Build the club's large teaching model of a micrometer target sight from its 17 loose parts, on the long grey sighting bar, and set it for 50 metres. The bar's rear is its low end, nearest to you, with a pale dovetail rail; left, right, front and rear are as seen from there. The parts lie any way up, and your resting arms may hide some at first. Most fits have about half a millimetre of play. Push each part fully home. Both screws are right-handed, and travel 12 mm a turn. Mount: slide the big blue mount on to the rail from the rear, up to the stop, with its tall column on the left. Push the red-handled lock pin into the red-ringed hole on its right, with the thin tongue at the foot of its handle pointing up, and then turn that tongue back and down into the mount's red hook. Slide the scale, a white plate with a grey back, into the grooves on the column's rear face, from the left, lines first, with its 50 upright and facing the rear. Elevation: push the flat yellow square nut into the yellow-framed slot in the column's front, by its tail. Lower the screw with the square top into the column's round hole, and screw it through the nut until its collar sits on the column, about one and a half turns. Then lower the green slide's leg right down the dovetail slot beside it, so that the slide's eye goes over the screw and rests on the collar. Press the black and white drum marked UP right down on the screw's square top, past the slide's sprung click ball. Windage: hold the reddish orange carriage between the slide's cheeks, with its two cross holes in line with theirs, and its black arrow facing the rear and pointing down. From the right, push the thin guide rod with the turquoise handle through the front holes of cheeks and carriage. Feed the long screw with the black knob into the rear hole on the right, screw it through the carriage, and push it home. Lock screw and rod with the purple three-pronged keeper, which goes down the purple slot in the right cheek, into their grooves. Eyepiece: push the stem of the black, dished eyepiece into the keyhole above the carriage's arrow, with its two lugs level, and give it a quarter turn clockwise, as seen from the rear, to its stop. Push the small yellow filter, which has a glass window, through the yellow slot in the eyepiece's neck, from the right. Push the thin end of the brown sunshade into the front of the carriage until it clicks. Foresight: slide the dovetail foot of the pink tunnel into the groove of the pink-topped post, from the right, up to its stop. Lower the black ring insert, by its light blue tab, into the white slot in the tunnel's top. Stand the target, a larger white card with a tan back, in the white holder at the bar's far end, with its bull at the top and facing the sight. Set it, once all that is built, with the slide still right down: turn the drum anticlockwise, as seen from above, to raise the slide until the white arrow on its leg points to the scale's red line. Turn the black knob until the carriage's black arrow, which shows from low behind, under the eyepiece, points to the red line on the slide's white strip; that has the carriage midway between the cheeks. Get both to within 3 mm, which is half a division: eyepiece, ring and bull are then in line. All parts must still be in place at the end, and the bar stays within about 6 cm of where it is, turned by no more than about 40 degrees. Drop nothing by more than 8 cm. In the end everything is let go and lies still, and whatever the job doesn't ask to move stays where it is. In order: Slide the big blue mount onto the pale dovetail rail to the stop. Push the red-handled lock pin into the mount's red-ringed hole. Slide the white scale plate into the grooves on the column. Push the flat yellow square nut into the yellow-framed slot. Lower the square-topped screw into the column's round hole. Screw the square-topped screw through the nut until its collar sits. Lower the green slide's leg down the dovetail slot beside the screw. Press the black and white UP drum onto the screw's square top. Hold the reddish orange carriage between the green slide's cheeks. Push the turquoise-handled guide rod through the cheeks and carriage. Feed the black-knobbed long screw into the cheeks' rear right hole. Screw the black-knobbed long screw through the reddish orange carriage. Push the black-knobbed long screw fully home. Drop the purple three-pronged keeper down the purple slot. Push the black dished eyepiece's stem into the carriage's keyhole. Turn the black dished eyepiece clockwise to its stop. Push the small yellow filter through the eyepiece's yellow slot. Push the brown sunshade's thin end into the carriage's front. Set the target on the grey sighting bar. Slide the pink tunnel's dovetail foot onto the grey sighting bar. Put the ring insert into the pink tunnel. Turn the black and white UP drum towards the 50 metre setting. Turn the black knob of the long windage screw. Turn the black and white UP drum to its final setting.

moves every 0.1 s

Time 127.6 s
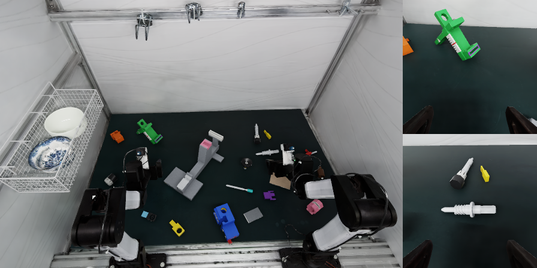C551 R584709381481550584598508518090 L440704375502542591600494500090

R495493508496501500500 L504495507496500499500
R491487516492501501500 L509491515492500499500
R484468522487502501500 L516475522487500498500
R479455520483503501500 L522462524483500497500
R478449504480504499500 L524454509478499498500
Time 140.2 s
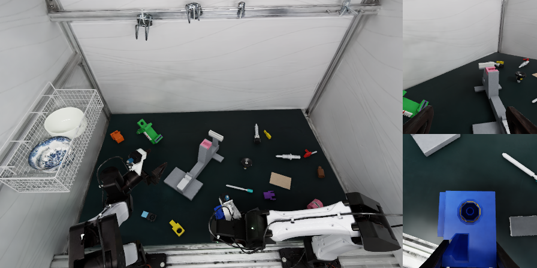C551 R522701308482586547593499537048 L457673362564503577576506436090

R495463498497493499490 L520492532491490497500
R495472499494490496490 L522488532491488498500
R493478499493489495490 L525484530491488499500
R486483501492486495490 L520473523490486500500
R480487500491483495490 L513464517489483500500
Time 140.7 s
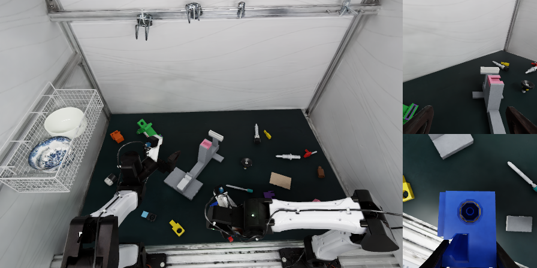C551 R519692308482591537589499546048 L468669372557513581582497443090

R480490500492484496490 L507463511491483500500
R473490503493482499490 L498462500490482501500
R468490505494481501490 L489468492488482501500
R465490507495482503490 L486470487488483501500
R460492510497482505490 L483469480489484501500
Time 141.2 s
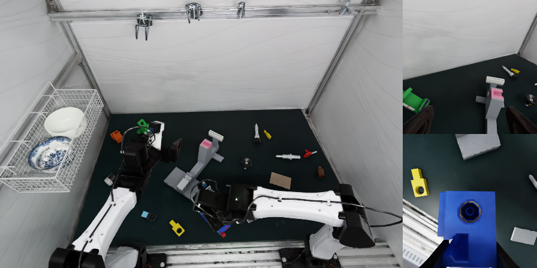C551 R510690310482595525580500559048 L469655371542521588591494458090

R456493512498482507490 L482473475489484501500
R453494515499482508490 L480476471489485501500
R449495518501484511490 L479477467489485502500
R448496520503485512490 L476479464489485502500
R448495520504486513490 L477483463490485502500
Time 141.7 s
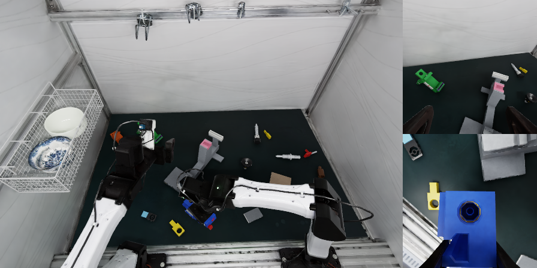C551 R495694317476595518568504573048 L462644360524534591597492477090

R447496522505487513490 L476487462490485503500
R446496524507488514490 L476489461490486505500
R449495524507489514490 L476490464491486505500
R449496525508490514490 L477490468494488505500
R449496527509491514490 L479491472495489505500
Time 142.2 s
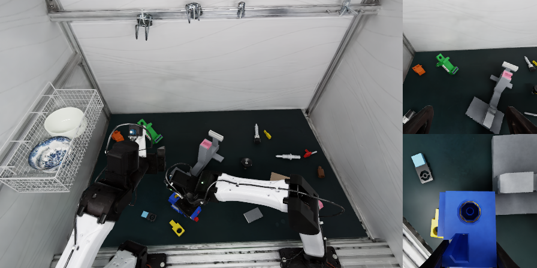C551 R482699324468593518560505580048 L456641347509545589600496492090

R456493522508493514490 L484493480497492504500
R459492522508494513490 L490492488499495502500
R462491522508495513490 L494492493501497500500
R465488520508496513490 L497490496502498499500
R468489520508496512490 L498488497504498499500
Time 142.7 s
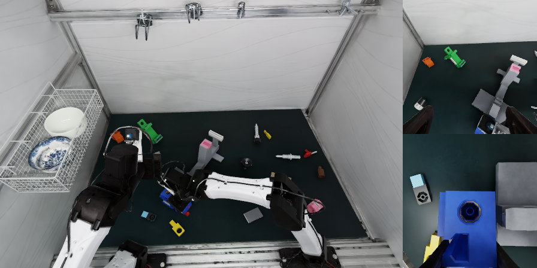C551 R473704330464591521556504583048 L453642342503549587600499497090

R470488519508497512490 L499486498504499499500
R470487520508497512490 L500488499504499498500
R471487520508498512490 L499491500503499499500
R475485516507498510490 L500496500
R479485515506498509490 L501498500
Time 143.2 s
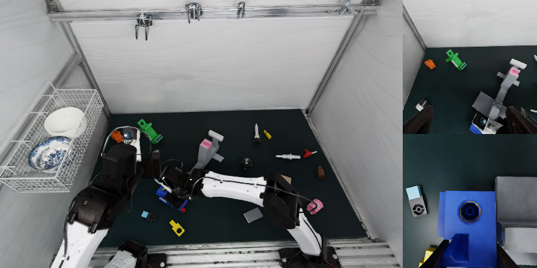C551 R469706334460589523554503584048 L452639342502547588600499498090

R482486515506498509490 L501498500
R483487516506499509490
R483488517506499509490
R483489517506499509490
R483488514505499508490
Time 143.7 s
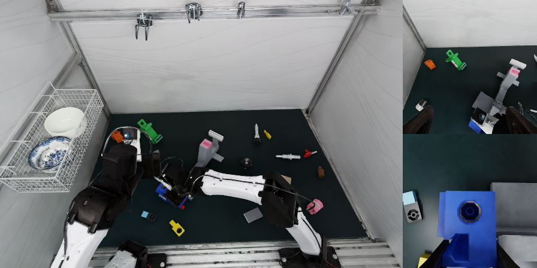C551 R468706337459588524554502584048 L452639342502546589600499498090

R484488511505499508490
R484488509504499507490
R485488508504499507490
R485488508504499507490
R486488507504499507490
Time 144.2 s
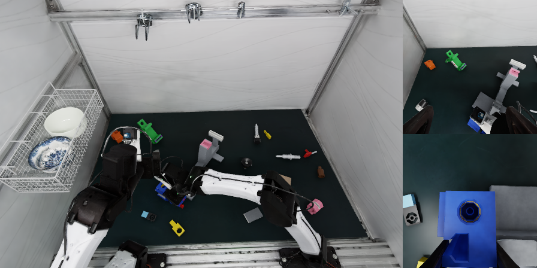C551 R467706339458587525554502584048 L452638342502546589600499498090

R487488507504499507490
R488488506503499506490
R491489504503499505490
R494491503502500504490
R497496501
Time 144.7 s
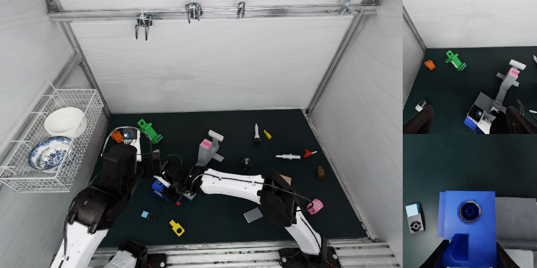C551 R464704340453584527553502585048 L452638342502546589600499498090

R500498499
R501499499
R502499499
R502499498
R502499499
R502499499
R502500499
R502499499
R502500499
R502499499
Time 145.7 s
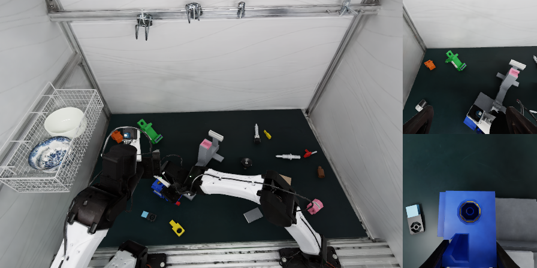C551 R464704340453584527553502585048 L452638342502546589600499498090

R501498499
R501497499
R500496500
R500496500
R500496500
R500496500
R501494501
R501493503
R502493504
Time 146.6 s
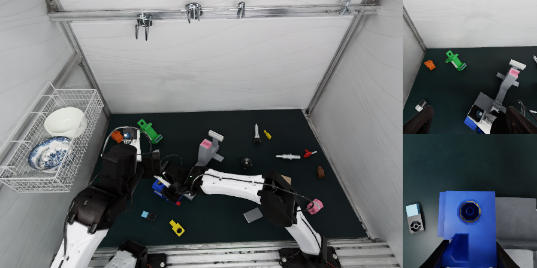C551 R464703340453584528553502585048 L452638342502546589600499498090

R504493506500501501490
R504494507
R505494507
R505496506500501500490
R504499505
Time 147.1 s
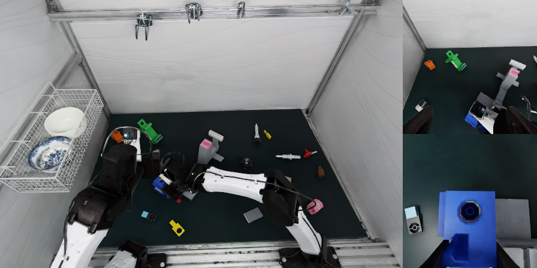C551 R465702342452583529555502584048 L452638342502546589600499498090

R503500503
R503501502
R503501502
R503501502
R503501502
R503501501
hold
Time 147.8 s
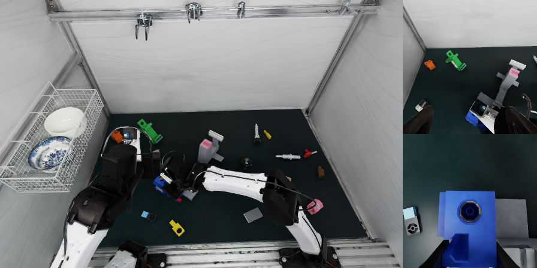C551 R465702343452583529555502583048 L452638342502546589600499498090

hold
hold
hold
R499500497
R498500494
R497500494
R497500495
R499501497
R500501500
R501500503
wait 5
R498500498
R497499495
R497500496
R497500496
R499500500
R500500502
hold
hold
hold
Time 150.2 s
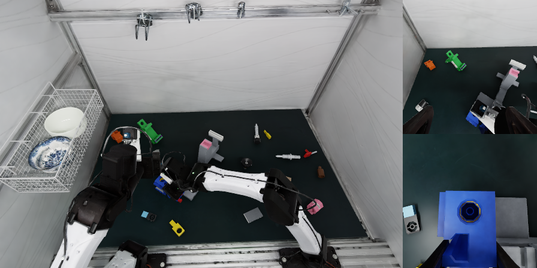C551 R466702343453584528555502584048 L452638342502546589600499498090

hold
R498500498
R497500495
R496501495
R495502495500499500490
R497502497
R498502499
R499501500500501500490
R500500501
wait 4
R498500498
R496500496
R495500494500500499490
R494500492
R494499493500499499490
R494500494
R493501494
R493501495
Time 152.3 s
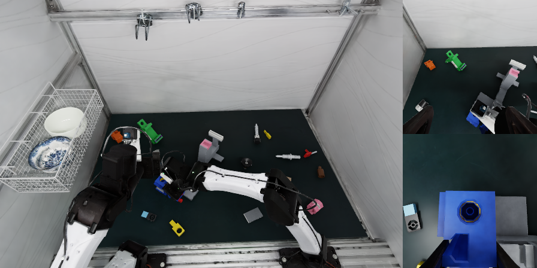C551 R466701342454584528555502584048 L452638342502546589600499498090

R493501495
R493501495
R493501494
R493502495
R495505496
R498506498
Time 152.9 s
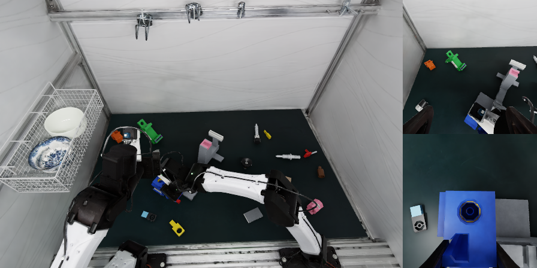C551 R464699341452583528553502585048 L452638342502546589600499498090

R500508501
R501508502
R501508502
R501506501
R500503501
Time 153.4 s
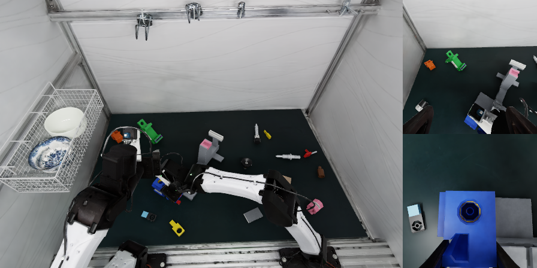C551 R465701341454584528554502584048 L452638342502546589600499498090

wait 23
R502500503
R503501505500501500490
R504501506
R504501506500502500490
R505501507
R505501506
R506502506
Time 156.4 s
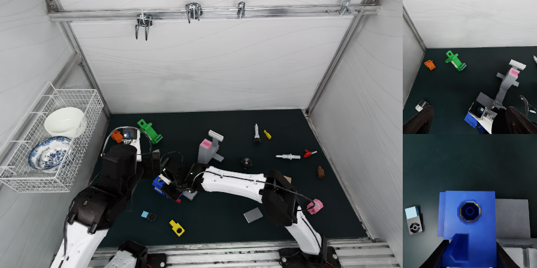C551 R465701342453584529555502584048 L452638342502546589600499498090

R505502505
R504502503
R504502502
R504502501
R504502501
R504502501
R504502501
R503502500
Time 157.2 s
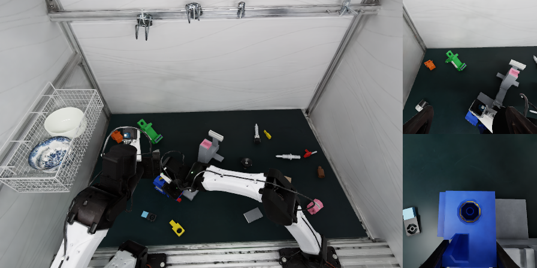C551 R465702343453584529555502583048 L452638342502546589600499498090

R502500500
R502500500
R502499500
R502499500
R501498500
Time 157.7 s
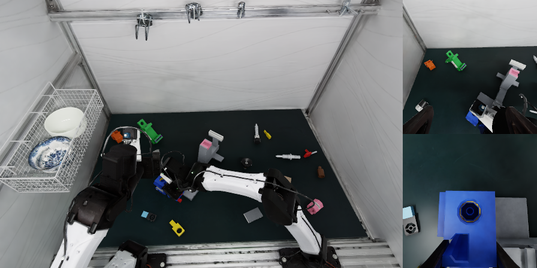C551 R466702343454584529556502583048 L452638342502546589600499498090

R501497500
R500497500
R500497500
R500497500
R501497501
R502497502
R504498504501501500490
R505498506
R505498507
R504496507
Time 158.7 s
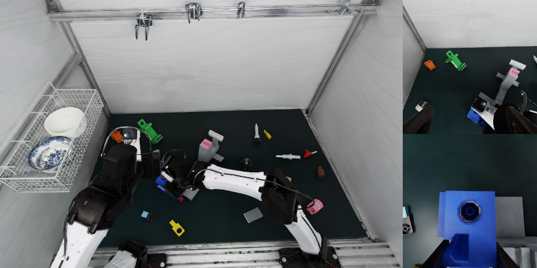C551 R467703345455584529557502582048 L452638342502546589600499498090

R505496507
R506496508
R507496509
R506496509
R506496508
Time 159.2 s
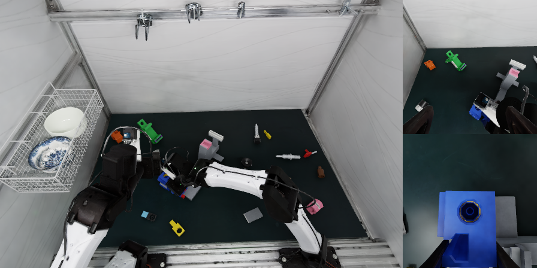C551 R469703348455584530557501582048 L452638342502546589600499498090

R505496506
R503496504
R502496503
R500496501
R500496500
R500496500
R500496500
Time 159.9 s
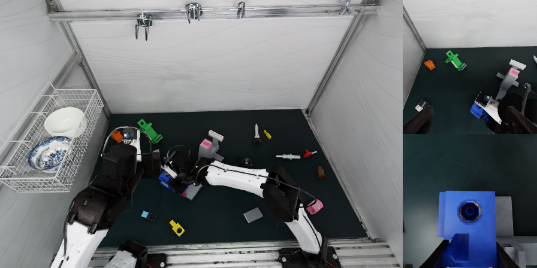C551 R470703349455584530557501582048 L452638342502546589600499498090

R500496500
R500496500
R499496499
R498496498
R498497498
R498497498
R498497498
R498497499
R498497499
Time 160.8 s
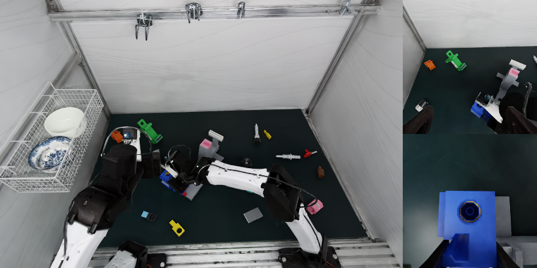C551 R471703350455584530557501582048 L452638342502546589600499498090

R500497501500499500514
R501496502499499501509
R501496503499499501506
R504503502
R508512505497499496500
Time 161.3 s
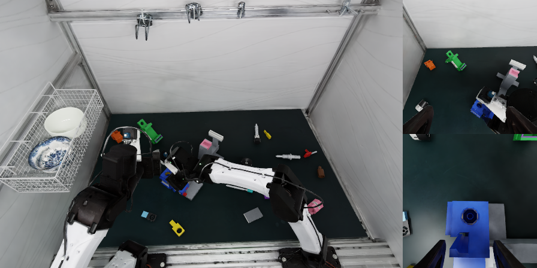C551 R469696351450580532556502583057 L452638342502546589600499498090

R512517507496499494500
R512518508496499494500
R512519507496500494500
R512519507496500494500
R513520508497501494500
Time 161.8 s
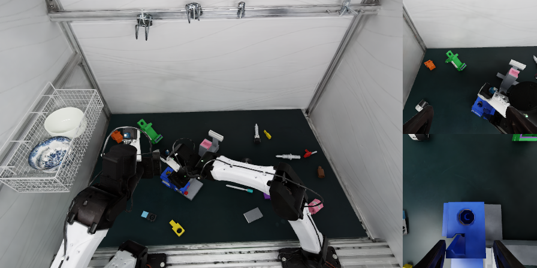C551 R471696353449581530554503584057 L452638342502546589600499498090

R514521509497501494500
R515522510497501494500
R515522510497501494500
R515523509497501494500
R515524507496501493500
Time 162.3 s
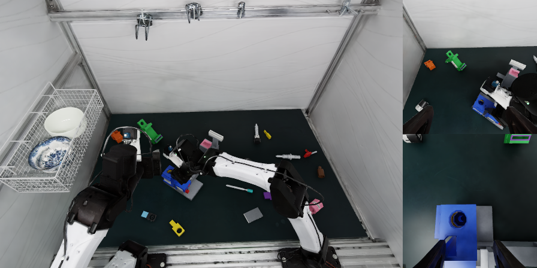C551 R473696357449580531555503583057 L452638342502546589600499498090

R514524504496500493500
R512524500496500493500
R510524498496500493500
R509524496495500493500
R509524496495500493500
R509524496495500494500
R509524496495500494500
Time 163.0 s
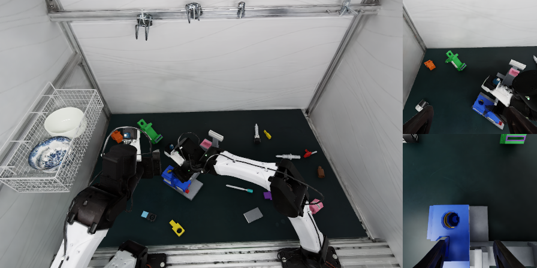C551 R474696359449580532556502583057 L452638342502546589600499498090

R509524496495500494500
R508522496496500494500
R506520496496499495500
R505519496496500495500
R505519496497500495500
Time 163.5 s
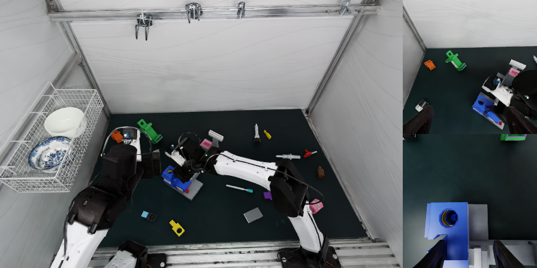C551 R475697359450581531556502583057 L452638342502546589600499498090

R505519496497500495500
R505518496497500495500
R506517496497500495500
R507515496497500495500
R507514495497500495500
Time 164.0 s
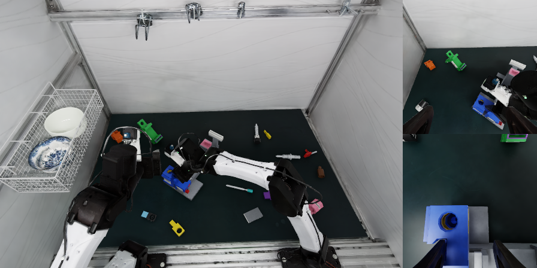C551 R474698360449580532555503583057 L452638342502546589600499498090

R507514495497500495500
R507513495497500495500
R507513495497500495500
R507513495497500495500
R507513495497500495500
R508513495497500495500
R508513495497500495500
R507513495497500495500
R508513495497500495500
R506514491496500494500
R505514487495500493500
R505514487495500493500
R507513489496500493500
R507513489496500493500
R509514492496500493500
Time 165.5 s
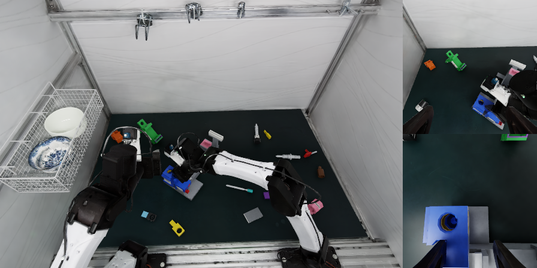C551 R473698360450580531556503583057 L452638342502546589600499498090

R510514494496500494500
R510514494496500494500
R512515496496500494500
R512516497496500494500
R513516498496500494500
R514517499496500494500
R514516499497500493500
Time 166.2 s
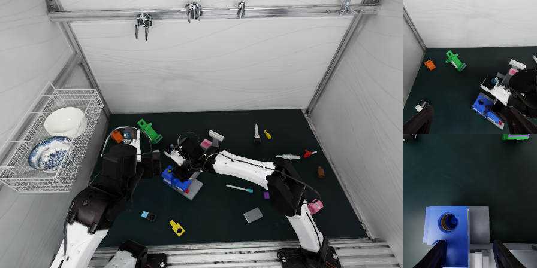C551 R473698360449581530555504583057 L452638342502546589600499498090

R514516499497500493500
R514516499498500493500
R514516499498500493500
R514516499498500493500
R514516499498500493500
R514516499498500493500
R514516499498500493500
R514516499498500493500
R514516499498501493500
R514516499498501492500
R514516499498501492500
R514516499498501492500
R500500500500500500500
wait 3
R501503497500500498500
R500505494
R500507491500500496500
R502509491499501496500
R502510489499501495500
R502513486499501494500
R502514484499501493500
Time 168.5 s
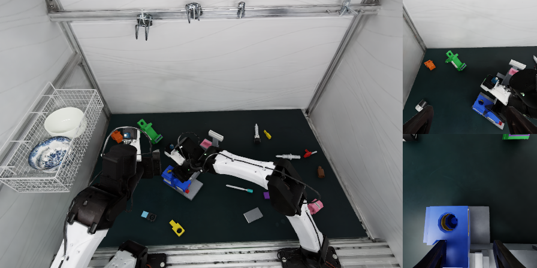C551 R473698360449581530556505583057 L452638342502546589600499498090

R503516482498501492500
R503517482498501493500
R502517482497500493500
R504517486496499494500
R506517489496499494500
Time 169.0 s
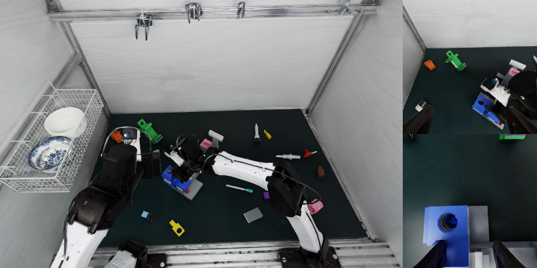C551 R473698360451581532558502582057 L452638342502546589600499498090

R508518491496499494500
R509518493496499494500
R511519495496499494500
R512519497496499494500
R513519498496499494500
R514520499496499494500
R515520501497499494500
R517520503497499493500
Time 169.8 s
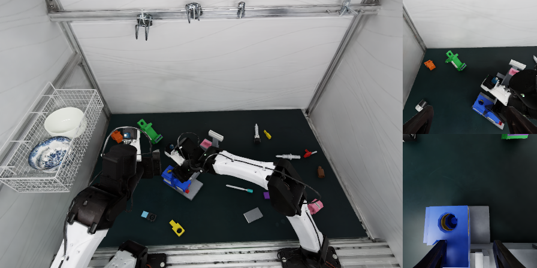C551 R473698360449581530556505583057 L452638342502546589600499498090

R518519505498499493500
R520519507498500492500
R520519507499501492500
R520519506499502491500
R520519505499502491500
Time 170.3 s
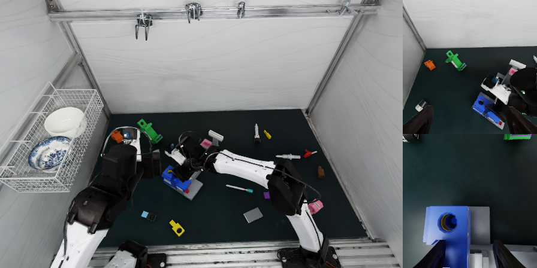C551 R473698360447580528554507584057 L452638342502546589600499498090

R520519505499502491500
R520519505499502491500
R520519506499502491500
R520519505499502491500
R520519505499502491500
R520519505499502491500
R520519506499502491500
R520519506499502491500
R520519505499502491500
R520519505499502491500
R500500500500500500500
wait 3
R501503498500500498500
R501505494501500497500
R501507491500501496500
R502509491500501495500
R503511489500502494500
R504513487500502493500
R504515485500502492500
R504517483500502492500
R504517483499501492500
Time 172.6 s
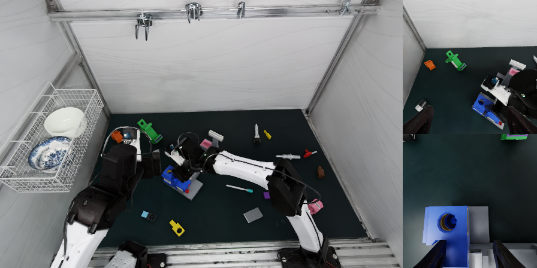C551 R474698360450580531557503582057 L452638342502546589600499498090

R504517483498500493500
R506518486497499494500
R508518490496499494500
R510518492496499494500
R511518494496499494500
R512519496496499494500
R513519496497499494500
R514519499497499494500
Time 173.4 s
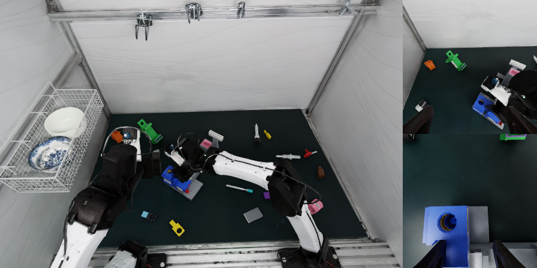C551 R474698360449580531557504582057 L452638342502546589600499498090

R516519500497499493500
R517520502497499493500
R519520504498499492500
R521520506498500492500
R522520508498501492500
